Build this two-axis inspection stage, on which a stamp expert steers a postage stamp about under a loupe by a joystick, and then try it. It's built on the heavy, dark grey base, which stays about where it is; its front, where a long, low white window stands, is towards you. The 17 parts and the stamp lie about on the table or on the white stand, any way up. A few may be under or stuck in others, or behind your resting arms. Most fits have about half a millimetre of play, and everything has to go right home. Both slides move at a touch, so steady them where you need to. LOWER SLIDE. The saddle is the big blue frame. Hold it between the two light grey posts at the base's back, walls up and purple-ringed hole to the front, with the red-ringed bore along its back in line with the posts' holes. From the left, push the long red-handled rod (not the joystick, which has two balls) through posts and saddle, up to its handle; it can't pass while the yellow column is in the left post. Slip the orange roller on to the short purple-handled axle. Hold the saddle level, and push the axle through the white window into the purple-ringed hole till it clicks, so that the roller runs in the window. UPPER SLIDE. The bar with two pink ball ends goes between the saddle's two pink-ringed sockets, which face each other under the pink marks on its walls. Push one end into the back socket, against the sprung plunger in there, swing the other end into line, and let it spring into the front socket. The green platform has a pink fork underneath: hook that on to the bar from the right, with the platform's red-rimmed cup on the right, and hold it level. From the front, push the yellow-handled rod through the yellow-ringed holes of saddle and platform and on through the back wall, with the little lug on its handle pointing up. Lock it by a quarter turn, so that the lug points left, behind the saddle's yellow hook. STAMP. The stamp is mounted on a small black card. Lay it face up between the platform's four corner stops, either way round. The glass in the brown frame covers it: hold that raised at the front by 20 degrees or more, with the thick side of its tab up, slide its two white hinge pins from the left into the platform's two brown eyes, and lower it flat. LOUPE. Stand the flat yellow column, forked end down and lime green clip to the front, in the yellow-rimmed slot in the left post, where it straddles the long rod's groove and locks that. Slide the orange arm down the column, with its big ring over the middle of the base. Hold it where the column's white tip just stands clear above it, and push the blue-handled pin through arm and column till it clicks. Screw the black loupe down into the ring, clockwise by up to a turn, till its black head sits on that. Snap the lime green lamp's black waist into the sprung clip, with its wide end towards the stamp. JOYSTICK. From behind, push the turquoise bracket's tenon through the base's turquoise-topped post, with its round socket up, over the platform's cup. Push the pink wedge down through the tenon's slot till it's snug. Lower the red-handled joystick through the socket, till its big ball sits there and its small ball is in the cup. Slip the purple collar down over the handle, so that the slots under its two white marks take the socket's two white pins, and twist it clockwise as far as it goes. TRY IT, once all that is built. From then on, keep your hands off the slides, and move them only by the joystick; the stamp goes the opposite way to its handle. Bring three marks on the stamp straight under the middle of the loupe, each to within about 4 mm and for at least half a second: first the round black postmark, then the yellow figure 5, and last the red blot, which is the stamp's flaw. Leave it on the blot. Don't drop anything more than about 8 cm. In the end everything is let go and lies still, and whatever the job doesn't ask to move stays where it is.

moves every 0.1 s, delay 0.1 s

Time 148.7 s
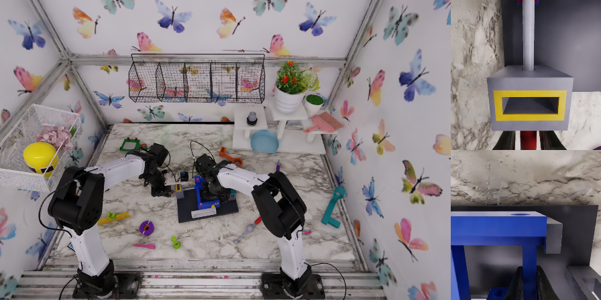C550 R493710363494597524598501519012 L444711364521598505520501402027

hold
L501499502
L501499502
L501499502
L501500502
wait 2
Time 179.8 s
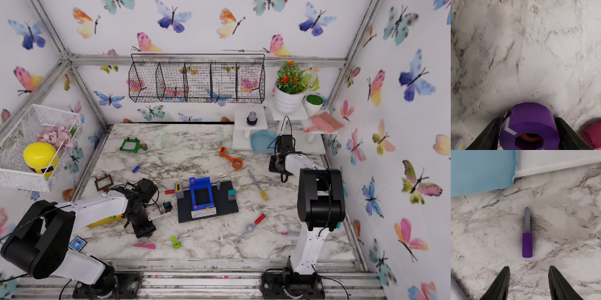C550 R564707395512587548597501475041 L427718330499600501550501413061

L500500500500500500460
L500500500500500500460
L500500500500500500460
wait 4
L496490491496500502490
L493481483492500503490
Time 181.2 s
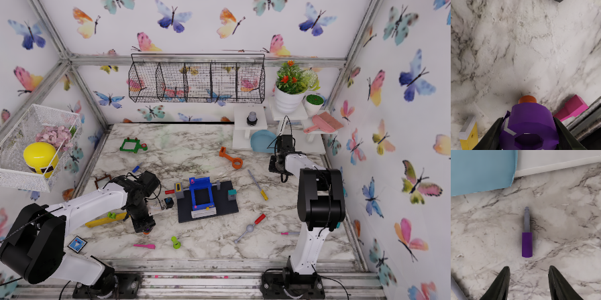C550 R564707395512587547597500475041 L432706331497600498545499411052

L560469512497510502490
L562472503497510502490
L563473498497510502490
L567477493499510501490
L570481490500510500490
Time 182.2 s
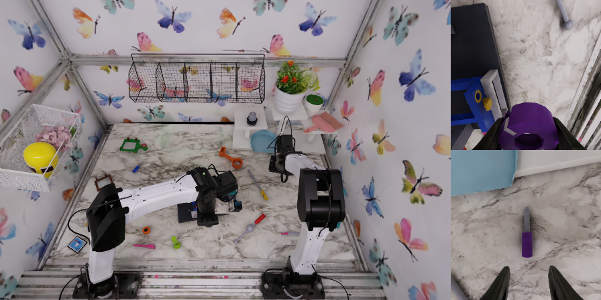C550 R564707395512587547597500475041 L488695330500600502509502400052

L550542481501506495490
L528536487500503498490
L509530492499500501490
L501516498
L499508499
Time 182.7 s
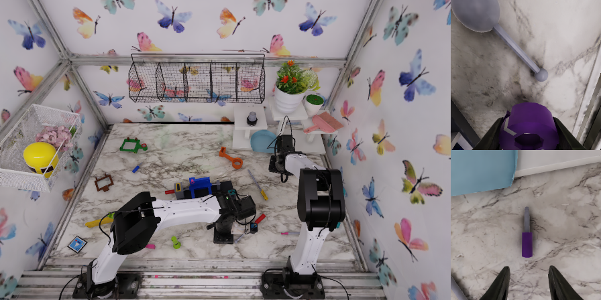C550 R564707395512587547597500475041 L502713321500600501498501400052

L502503501
L502502501
L501502500
L500502500
L500502500
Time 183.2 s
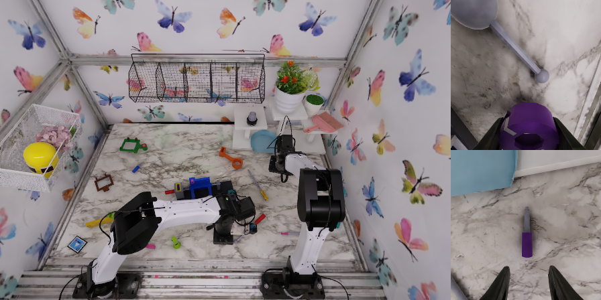C550 R564707395512587547597500475041 L501714321499600501499501400052

hold
hold
hold
hold
hold
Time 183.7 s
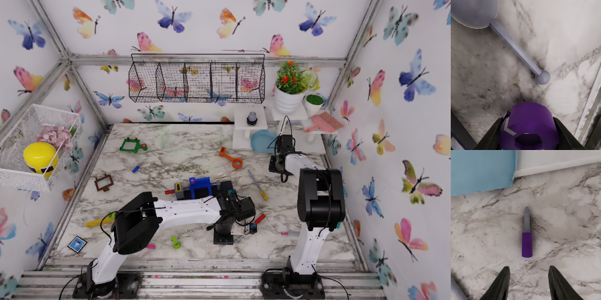C550 R564707395512587547597500475041 L501715321499600501500501400052

L501503500
L501506500
L500507500
L500508499
L500509500
L500507500
L500507500
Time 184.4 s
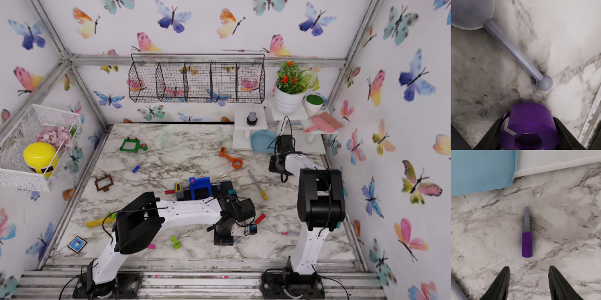C550 R564707395512587547597500475041 L501717321499600501500501400052

L500507500
L500505500
L500504500
L500500500
hold
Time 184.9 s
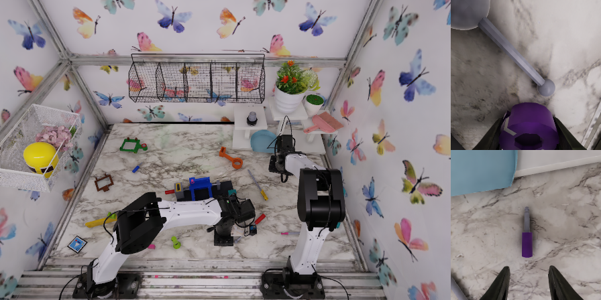C550 R564707395512587547597500475041 L501718321499600501500501400052

hold
hold
L500500500500500500514
L500500500500500500514
L500500500500500500512
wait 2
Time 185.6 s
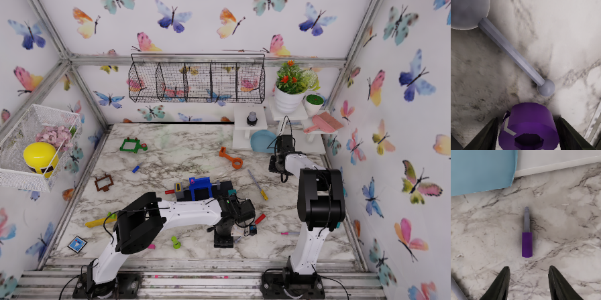C550 R564707395512587548597500475041 L501718321499600501500501400065

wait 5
R501504508503500500500
R502509516505500499500
R503515513503500499500
R502519508500499499500
R503516509
R502511512502499500500
R502508515504499500500
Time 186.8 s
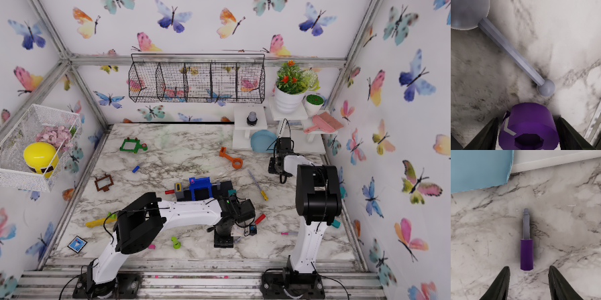C550 R565713397512587547597500474041 L501718321499600501500501400065

R501503515505499500500
R500500515505499500500
R500501513504498500500
R500503511502498500500
R500504511
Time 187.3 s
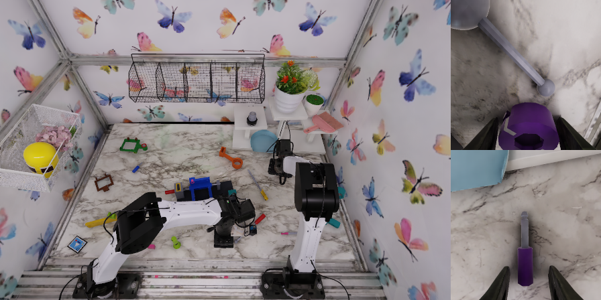C550 R566717398513587547597500474041 L501718321499600501500501400065

R500503511
R499499511
R499499509
R498499508
R498499508
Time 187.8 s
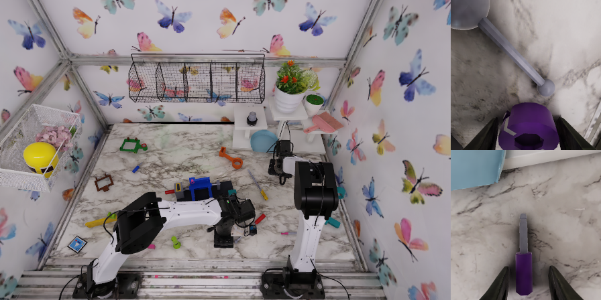C550 R566719399513587547597500474041 L501718321499600501500501400065

R498499507
R498499506
R499499504
R499499502
hold
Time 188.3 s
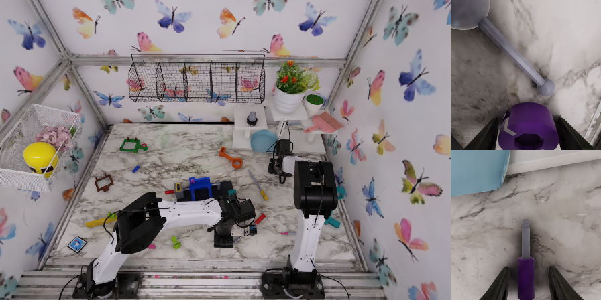C550 R566719401513587549597500475041 L501718321499600501500501400065

hold
R500499501500500500460
R500499501499501500460
R500500500499501500481
R500499499499501499486
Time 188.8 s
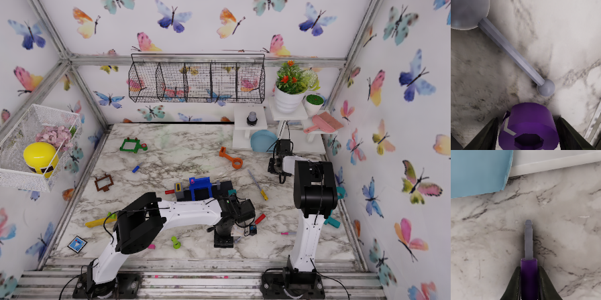C550 R566719401512586549597501476015 L501718321499600501500501400065

R500499498499501499486
R500499498499501500486
hold
hold
hold
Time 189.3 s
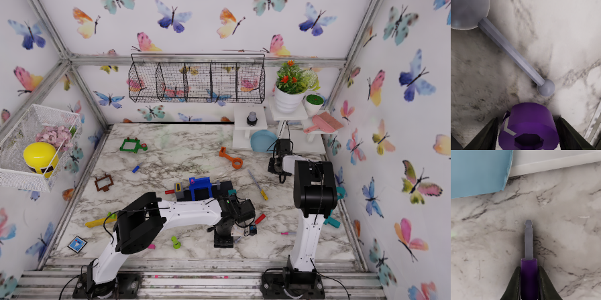C550 R566719401512587548597500476015 L501718321499600501500501400065

hold
L494489497499500503500
L489478495498500505500
L495472498499500502500
L506467503501500497500
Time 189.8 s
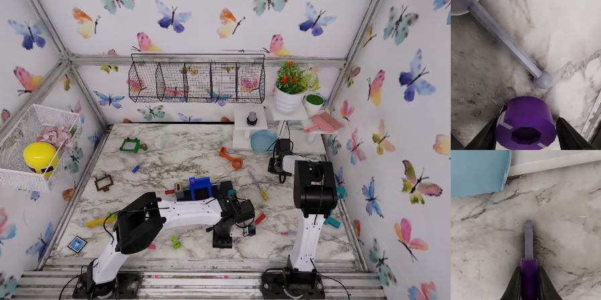C550 R566719401512587548597500475015 L500717320496600499500499400065

L509472503502500495500
L507477502502500495500
L504481501501500496500
L503481501501500497500
L503481501501500496500
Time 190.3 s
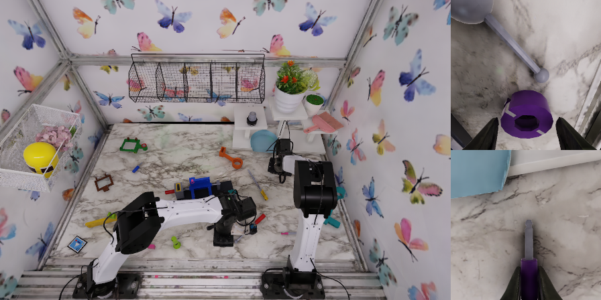C550 R566719401512587548597500475015 L501715320496600500500500400065

L504481501502500496500
L505482502502500496500
L504486502502500497500
L503492502
L500499500
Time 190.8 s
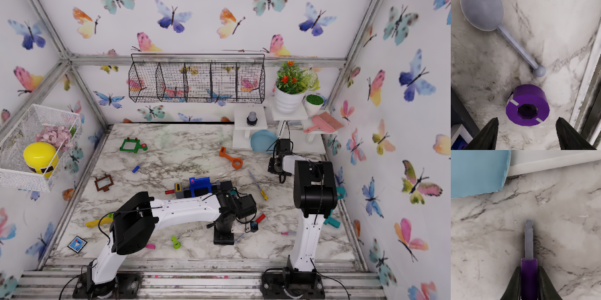C550 R566719401512587548597500475015 L502710321499600501500501400065

L498502500
L499503500
L499503501
L499503501
L499502501
L499502500
L499502500
L499502500
L499502500
L499502500
L499502500
L499502500
L500502500
L500502499
hold
L484490505498497503500
L469478511497494505500
L454463519497490505494
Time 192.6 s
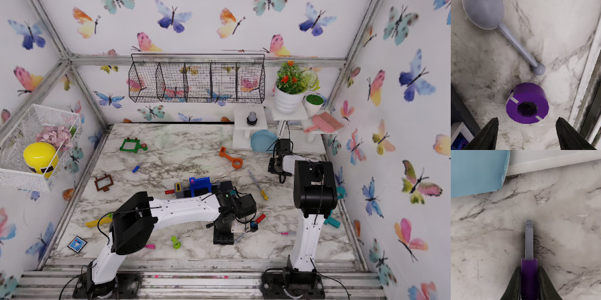C550 R566719401512587548597500475015 L500709321498600500501500400065

L445449526499486502494
L442449529501484498494
L441456528502484496500
L436473523502483497500
L434486521502482497500
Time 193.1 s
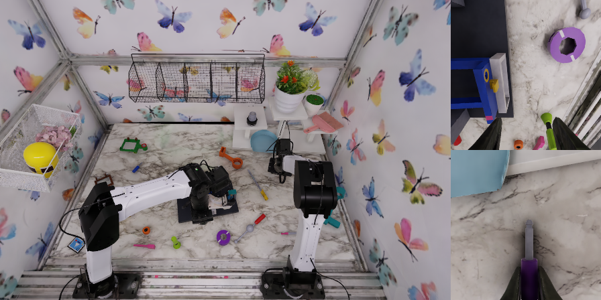C550 R566719401512587548597500475015 L479693333500600501523501403057

L431498513502482497500
L433504510503481496500
L434510502504481496500
L435514497504482497500
L440518490504482497500
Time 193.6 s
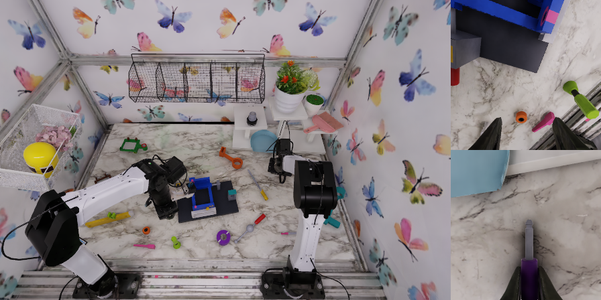C550 R566719401513587548597500475015 L448695336500600501551501414057

L444520487504482497500
L461523486502489499500
L476525487499494500500
L493517495
L499508501
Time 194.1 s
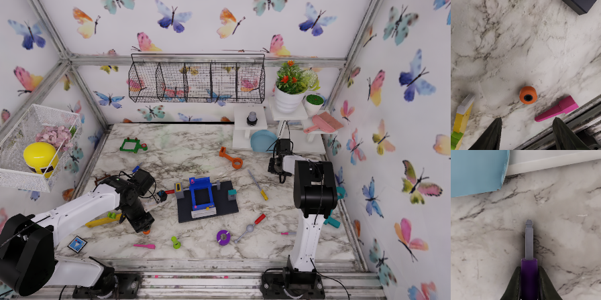C550 R566719401513587548597500475015 L427704328499600499568500427057

L502501505
L502500504
L501500502
L501500502
hold
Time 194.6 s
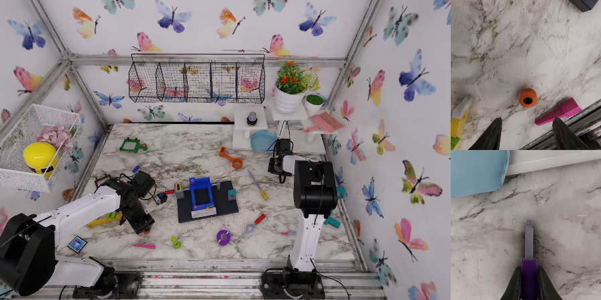C550 R566719401513587548597500475015 L428706329499600500568501427057

hold
L502510506503501498500
L504520511506501495500
L500526502503501497500
L497524493499501498500
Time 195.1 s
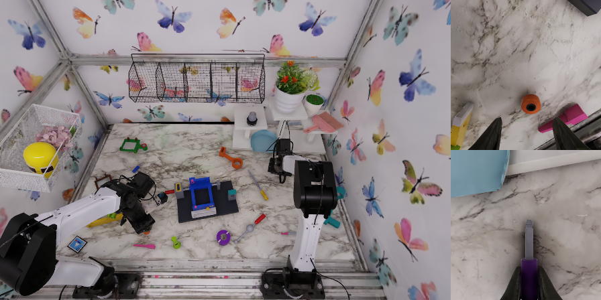C550 R566719401513587548597500475015 L427709330501600503567502426057

L498516492497501499500
L502513500500501498495
L505512505502501497495
L506512507503500497500
L505508506503500497500
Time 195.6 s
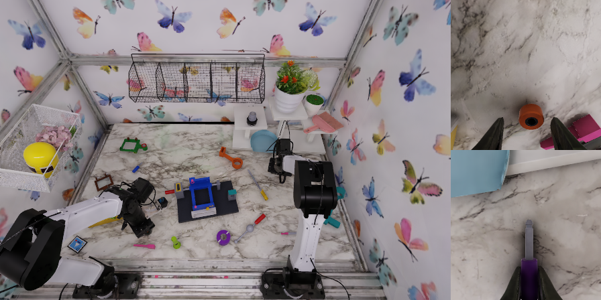C550 R566719401513587548597500475015 L427715329502600503566501425053

L503507502501500499500
L501507497
L500508493497500500500
L499509491496500501500
L499508492496500501500
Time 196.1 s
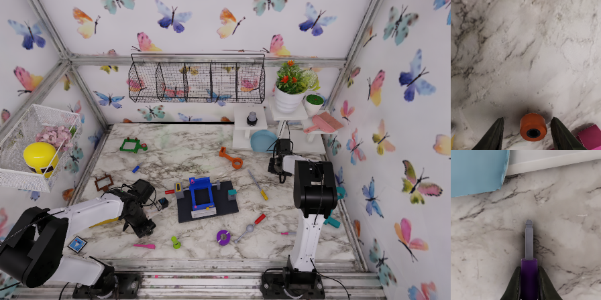C550 R566719401513587548597500475015 L427717329503600504566501425053

L499506493497500501500
L500504494
L501503496
L500503496
L500503496
L500503496
L500502496
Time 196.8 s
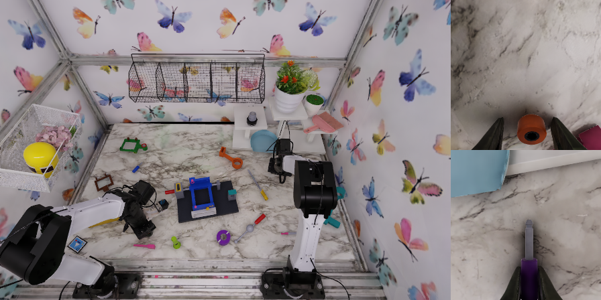C550 R566719401513587548597500475015 L427719328502600502566500425053

L500501498
hold
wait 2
L500501499499500500460
L500501499499500500460
L499501500500500501466
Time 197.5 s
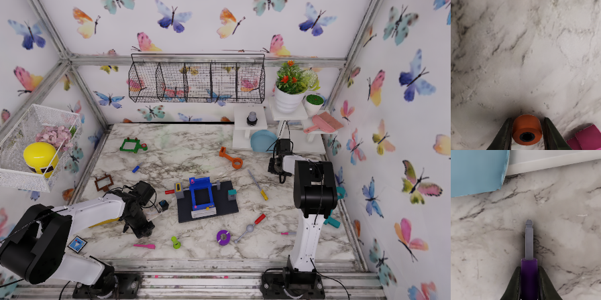C550 R566719401513587548597500475015 L427719327503600500566498425034

L498499503502500502474
L497499503502500502474
L498499503501500502474
L498499502
L498499503
L498499503
L498499503
L498499502
L498499503
L498499503
L498499503
L495489496498500503490
L492479489495500504490
L495473497499500502490
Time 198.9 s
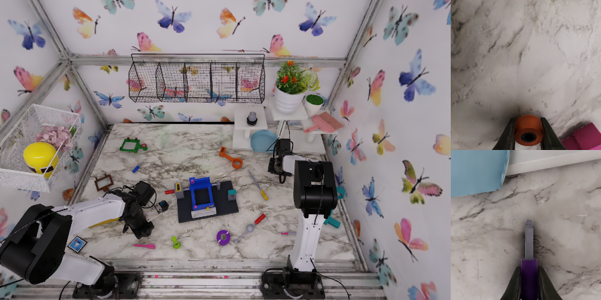C550 R566719401513587548597500475015 L427719326502600498566497425027

L501470510505500500490
L503477513506500499490
L501485509504500500490
L499490505
L499492504
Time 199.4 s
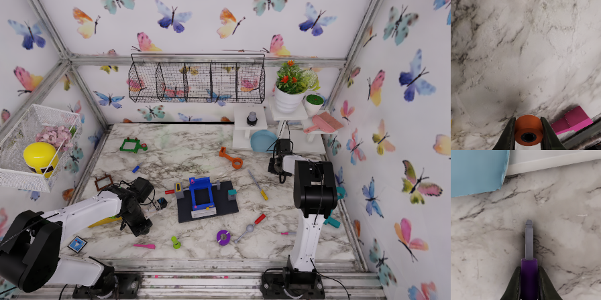C550 R566719401513587548597500475015 L427713326502600498566497425027

L499492506503500500490
L500491506504500500490
L500492506504500500490
L500494505
L500497503
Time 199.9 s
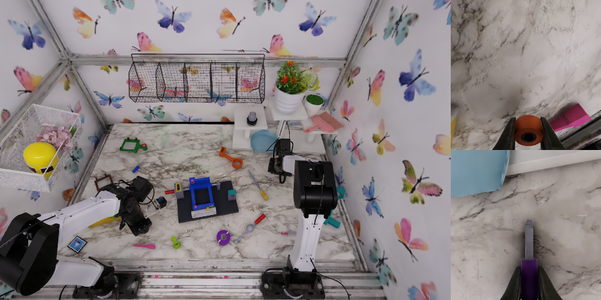C550 R566719401513587548597500475015 L427711327502600500566499425027

hold
hold
hold
R500494492496500500490
R500488484492499500490
R491467487494496502490
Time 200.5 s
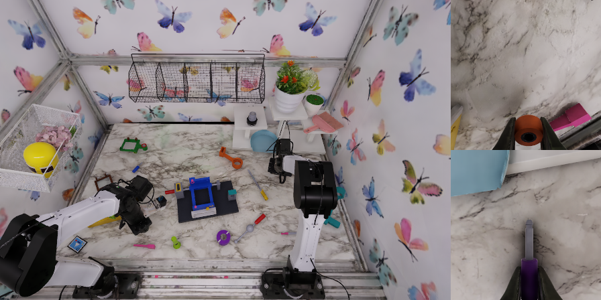C550 R566719401512587547597500475015 L427711327502600501566499425027

R482447496498493505490
R455444508506483508490
R429451514510474511490
R410470502508467512490 L503499493494491497490
R405481494505466513490 L506498487489481493490
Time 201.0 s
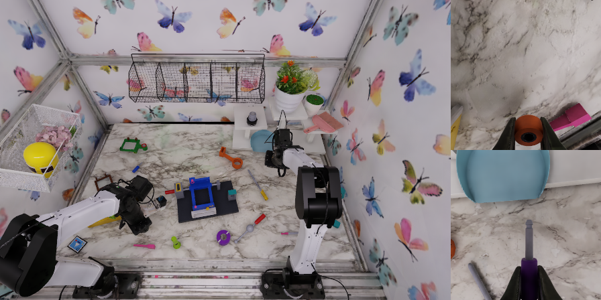C550 R553703399499587550599508489015 L427710327502600501567499426027

R411481486505467513490 L507496483485475492490
R415478482506468513490 L507496481482472492490
R417475475506468513490 L507495482481471492490
R417475471506467513490 L508494484480470492490
R420475464506467514490 L509492485480469492490
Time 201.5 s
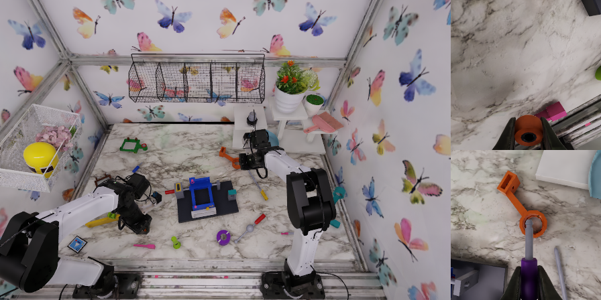C550 R519697393465582545593523530015 L428708324511599489584485449027

R423475460506467514490 L510491486479469492490
R426474454506467514490 L511489486478468492490
R428472451506466515490 L511488486477467493490
R432471445505466516490 L512486487475465493490
R436470442505466516490 L512484487473463492490
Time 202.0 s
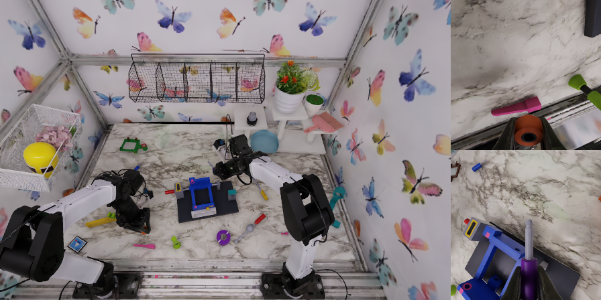C550 R493690378440574531572533561015 L431705323524594478595472484027

R441470437504466516490 L513481489471461492490
R444469433504466517490 L513479490469460492490
R449465431506465518490 L514477493468461492490
R452463429507465520490 L514475495467461492490
R457467431507467521490 L513474497466461492490
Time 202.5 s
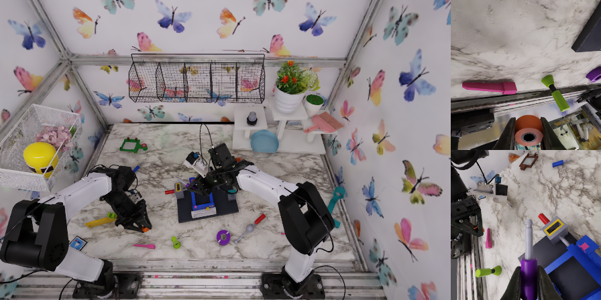C550 R468680351420559501531540586015 L434698323546583468586469541027

R460474431506469521490 L513473498465461492490
R472503454506479515490 L512472501464462492490
R482528478506488509490 L511471503463462491490
R495541492502495502490 L510470506462463490490
R500545496498498498490 L508469507461463490490
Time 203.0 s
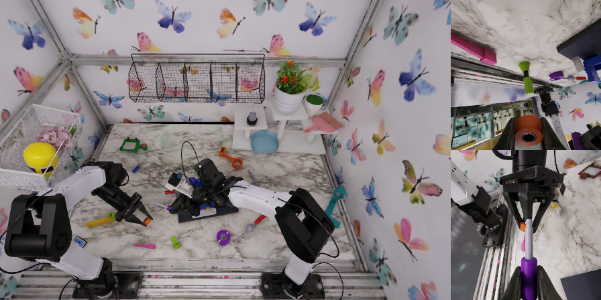C550 R458679331414547480499538593015 L436689326566568469554485583027

R500533496497498498490 L507469511461464489490
R498518499 L506469515461464488490
R496507501 L506474521465466487490
R496505501 L507480525468467486490
R496506501 L515492510477480490490
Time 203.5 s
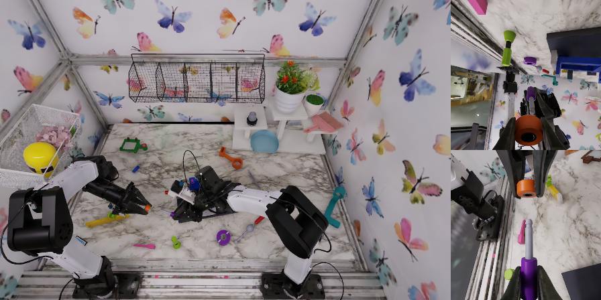C550 R459688330415548479500540592015 L437681333582554478519511598027

R497506500 L523503495485492494490
R497506500 L519506490491498496490
R498503499 L514503490494499497490
L506497496496497497490
R499497500 L504496496496497497490
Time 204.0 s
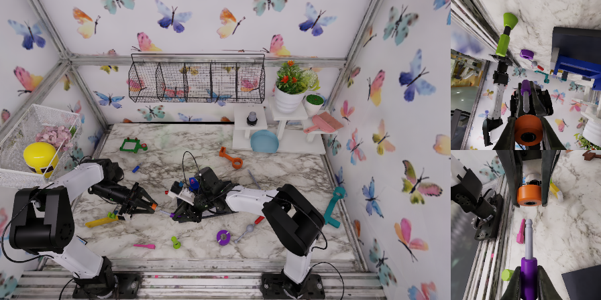C550 R458690330415548478499541591015 L442682334586547481507526596027

R499498501 L503496496496498496490
R499498501 L503497495496498496490
R499498501 L502497495496498497490
R499498501 L502498496497499498490
L501497497
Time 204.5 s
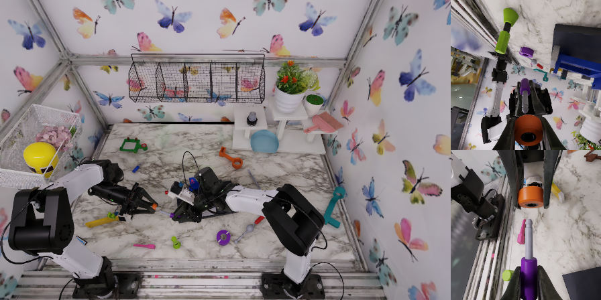C550 R458690329415548477498540591015 L442681334587545482506528596027

L501498498
L500499498
hold
hold
hold
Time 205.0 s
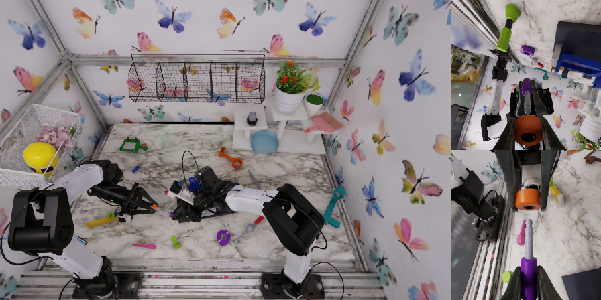C550 R458689330415547477498540592015 L443681333588544482506529596027

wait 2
L502502500
L504504499
L506506500500501499490
L506506501
L504504503
L503504504
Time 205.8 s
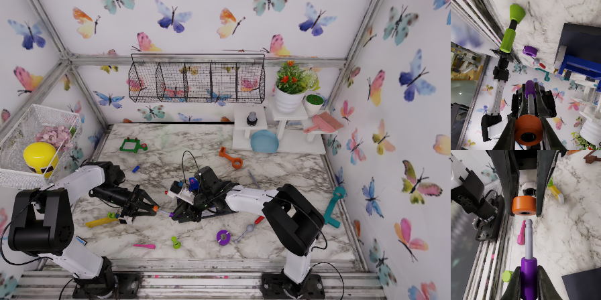C550 R458689330415547477498540592015 L444681332588543480506531595027

L502503504
L502503504
L502503504
L501503503
L501502502
